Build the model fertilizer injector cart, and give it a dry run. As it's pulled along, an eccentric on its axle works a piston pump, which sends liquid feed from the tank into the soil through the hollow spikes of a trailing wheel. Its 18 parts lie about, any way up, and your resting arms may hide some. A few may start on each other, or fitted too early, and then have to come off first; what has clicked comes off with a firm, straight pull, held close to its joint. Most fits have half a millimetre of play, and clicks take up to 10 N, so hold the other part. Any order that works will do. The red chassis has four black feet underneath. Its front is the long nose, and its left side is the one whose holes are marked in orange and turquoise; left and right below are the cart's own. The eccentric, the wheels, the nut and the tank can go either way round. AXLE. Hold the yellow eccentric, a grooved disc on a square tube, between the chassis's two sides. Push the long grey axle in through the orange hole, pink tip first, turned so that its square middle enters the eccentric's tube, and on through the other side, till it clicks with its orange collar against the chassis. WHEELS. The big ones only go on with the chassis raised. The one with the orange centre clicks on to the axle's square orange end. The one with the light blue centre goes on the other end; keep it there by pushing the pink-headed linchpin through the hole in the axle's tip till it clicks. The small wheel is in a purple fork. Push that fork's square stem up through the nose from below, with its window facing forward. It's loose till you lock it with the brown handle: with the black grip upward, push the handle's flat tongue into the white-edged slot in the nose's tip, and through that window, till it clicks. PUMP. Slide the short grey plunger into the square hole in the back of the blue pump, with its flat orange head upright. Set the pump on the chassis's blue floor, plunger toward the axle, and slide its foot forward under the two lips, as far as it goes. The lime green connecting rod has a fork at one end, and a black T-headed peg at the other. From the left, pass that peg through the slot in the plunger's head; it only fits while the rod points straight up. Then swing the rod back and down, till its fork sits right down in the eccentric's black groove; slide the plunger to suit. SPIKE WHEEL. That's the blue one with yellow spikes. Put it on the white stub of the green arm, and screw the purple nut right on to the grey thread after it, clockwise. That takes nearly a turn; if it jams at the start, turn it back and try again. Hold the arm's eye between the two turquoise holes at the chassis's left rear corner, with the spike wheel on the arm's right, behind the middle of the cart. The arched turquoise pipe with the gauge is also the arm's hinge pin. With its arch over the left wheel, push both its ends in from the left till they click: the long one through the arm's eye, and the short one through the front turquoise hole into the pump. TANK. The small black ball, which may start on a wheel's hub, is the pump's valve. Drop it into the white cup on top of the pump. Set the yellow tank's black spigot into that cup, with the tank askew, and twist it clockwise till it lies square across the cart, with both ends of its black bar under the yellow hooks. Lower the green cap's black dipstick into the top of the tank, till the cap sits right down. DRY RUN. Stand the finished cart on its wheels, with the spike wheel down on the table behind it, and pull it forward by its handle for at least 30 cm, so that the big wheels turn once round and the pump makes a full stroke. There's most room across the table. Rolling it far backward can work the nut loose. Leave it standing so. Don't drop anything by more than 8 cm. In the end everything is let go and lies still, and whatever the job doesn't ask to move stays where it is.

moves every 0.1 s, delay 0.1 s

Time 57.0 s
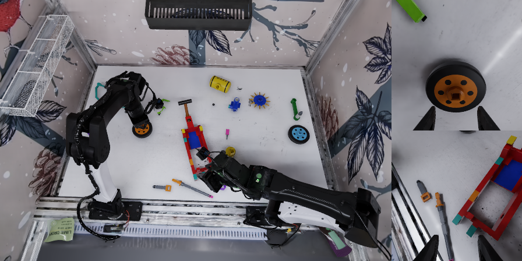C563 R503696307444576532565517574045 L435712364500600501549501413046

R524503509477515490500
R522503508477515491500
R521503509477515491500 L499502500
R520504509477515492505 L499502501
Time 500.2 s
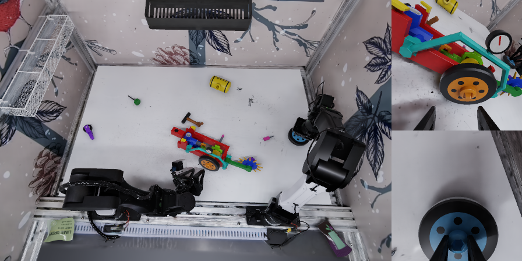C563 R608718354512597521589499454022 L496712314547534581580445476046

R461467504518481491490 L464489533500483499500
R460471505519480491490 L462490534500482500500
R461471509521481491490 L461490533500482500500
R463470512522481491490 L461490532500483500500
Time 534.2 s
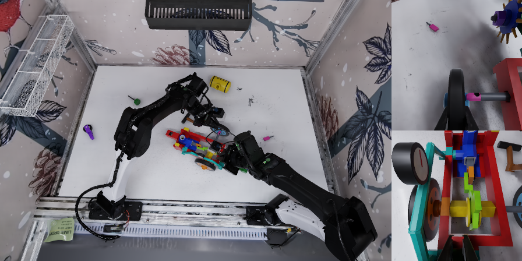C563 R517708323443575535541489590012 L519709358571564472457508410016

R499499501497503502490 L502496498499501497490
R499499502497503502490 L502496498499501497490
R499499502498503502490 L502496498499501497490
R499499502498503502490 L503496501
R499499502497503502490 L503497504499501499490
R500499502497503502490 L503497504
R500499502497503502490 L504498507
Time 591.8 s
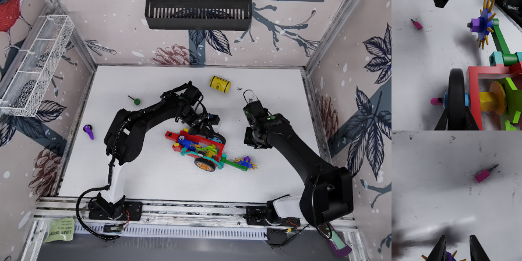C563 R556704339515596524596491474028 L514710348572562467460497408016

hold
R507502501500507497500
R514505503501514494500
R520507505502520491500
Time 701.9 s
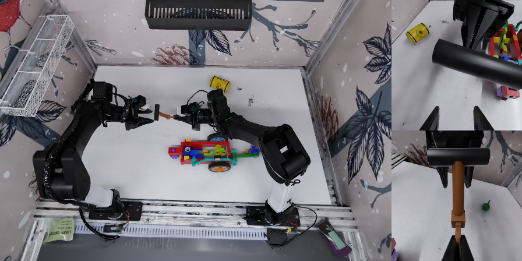C563 R474688358404526512504473596006 L454685357582553521517512402037

L516492498512517493500
L516492498512517493500
L515492498512517493500
L513493498509514493500
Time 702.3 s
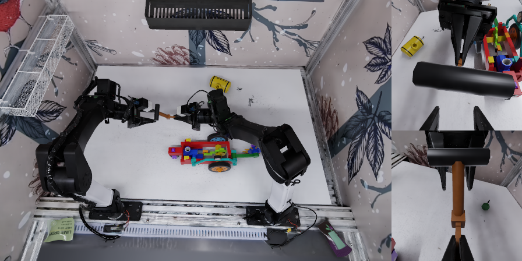C563 R474688358404526512504473596006 L457684357585551514503522402037

L510493498506510493500
L507495498503506493500
L506495499502504493500
L506495500502503493500
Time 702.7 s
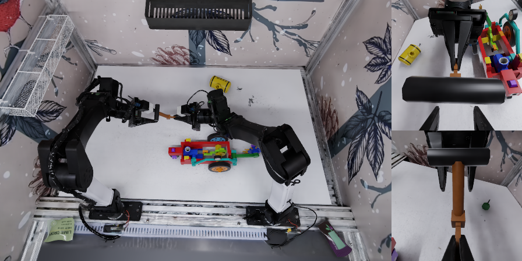C563 R474689358404526512504473596006 L458684356586550511497526403037

L505495501501503493500
L505496501501503493500
L504497501501502495500
L502496501501501497500
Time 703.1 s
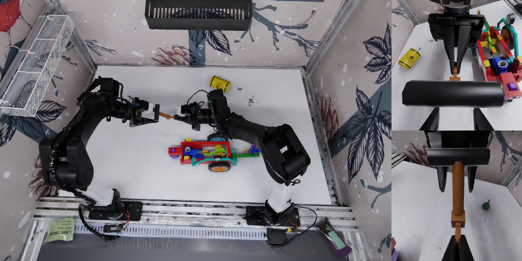C563 R474689358404526512504473596006 L459683356589545509496526403037

L501496501
hold
hold
hold
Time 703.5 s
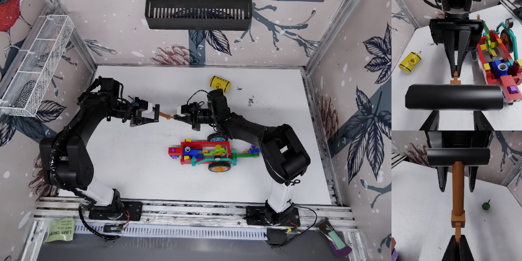C563 R474689358404526512504473596006 L460682356590544508496526404037

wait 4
L503503501
L507504501
L512507501
L514510501
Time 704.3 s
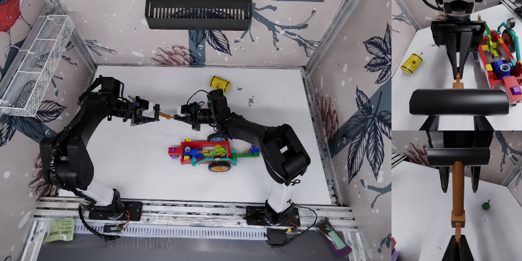C563 R474689358404526512504473596006 L462682357590543509495529404037

L512513500
L507511500499498502500
L505510501499497502500
L505510501499497502500
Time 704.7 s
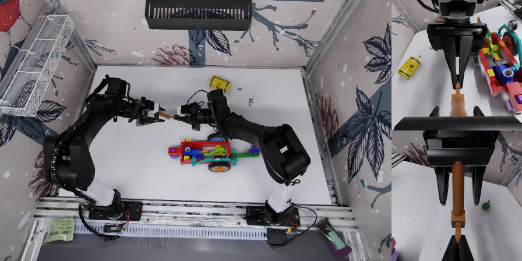C563 R474689358404526512504473596006 L465684357590542508495529404037

L506509500499498502500
L505508499499498502500
L504508500499498502500
L504509499499498502500
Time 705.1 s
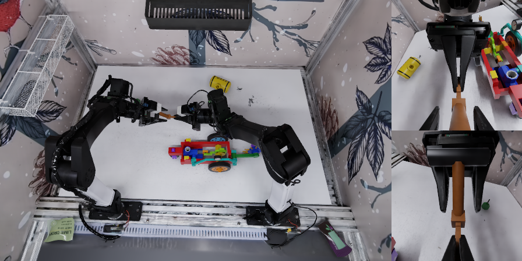C563 R474689358404526512505473596006 L467685358590542508495528404037

L503508498
L502507497
L501505497
L500505497
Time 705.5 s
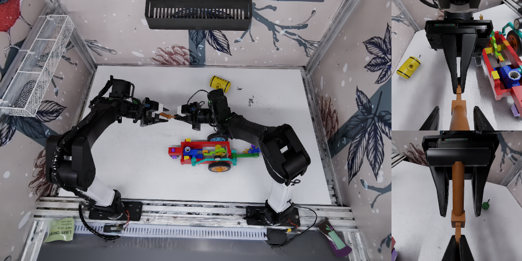C563 R475688358404526512505473596006 L468686358590543509496529404037

L500505497
L500505497
L499504497
L499501499
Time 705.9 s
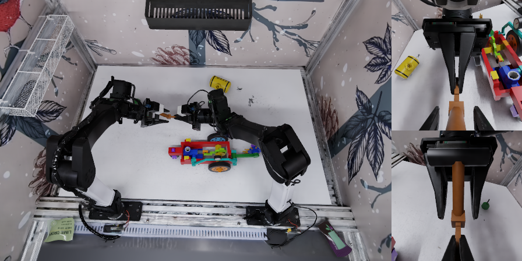C563 R475688358404526512505473596006 L469687357590543508496527404037

hold
hold
hold
hold
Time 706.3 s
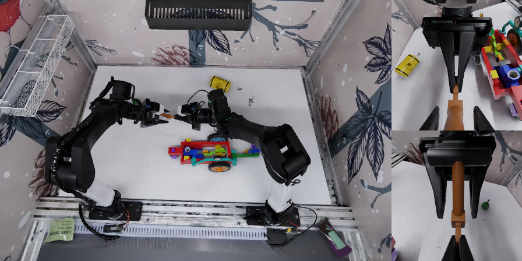C563 R475688358404526512505473596006 L468687357589544509496528404037

L500500500500500500463
L500500500500500500463
L500500499500500500484
L500500499500500500486
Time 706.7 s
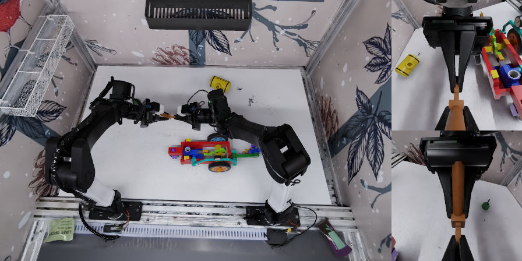C563 R475689358404526512504473596006 L468687357589544510496528404015

L500500499500500500486
L500501499500500500486
hold
hold
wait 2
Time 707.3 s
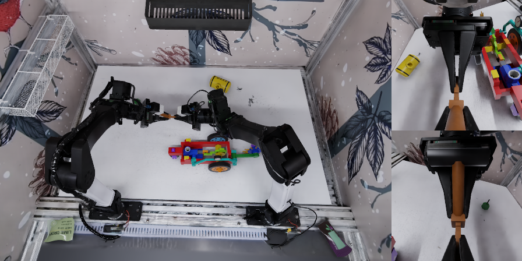C563 R475689358404526512504472596006 L468687357589544510497528404015

R500500500499500501517
R500500500499500501517
R499500500499500501513
hold
hold
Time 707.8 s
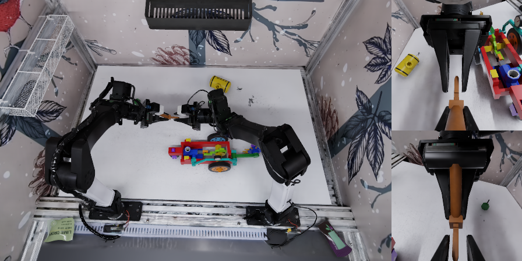C563 R474688359404526512505473596021 L468687357589544510497528404015

hold
R506501499
R511500498
R522497496
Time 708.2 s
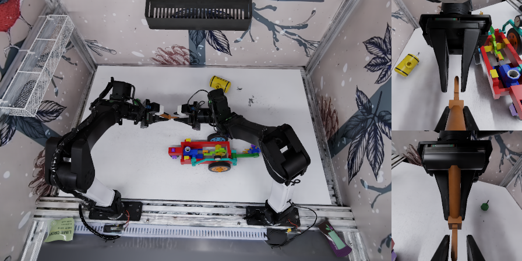C563 R475688359404525513505473596021 L468687357589544510497528404015

R532494493
R540489487500498497500
R543484482500497495500
R542488473498496490500
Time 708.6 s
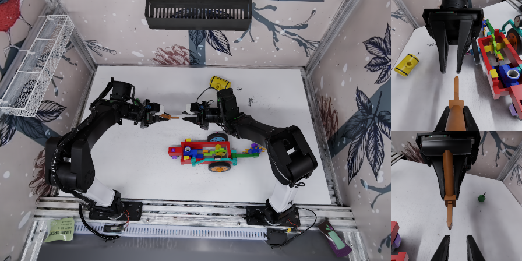C563 R486686360405527515508474596021 L468687357589544510497528404015

R542498466495496485500
R535507466493496485500
R536512464491497483500 L497501499499500500490
R539514465490498481500 L495503498
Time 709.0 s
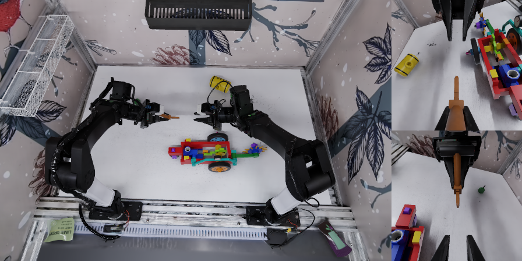C563 R496684354409539514504476597021 L468687357589544509497527404015

R537510467491498482500 L494504497498500500490
R539508468492498481500 L489509493497500500490
R540510467493498481500 L483514490495500500490
R539511467493499482500 L481516489494500500490
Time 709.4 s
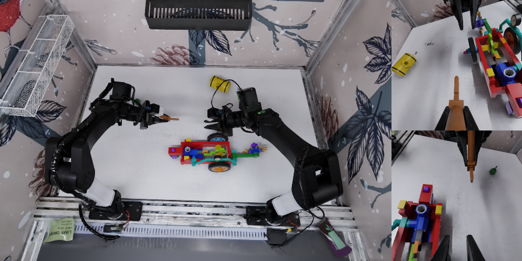C563 R507687347417554511502483599021 L466688356589546508496526404015

R540515466492499482500 L479522482492500499490
R540517465492498482500 L478527475490501498490
R539518466492498482500 L477529472489501497490
R538520466492498482500 L478530469488501495490
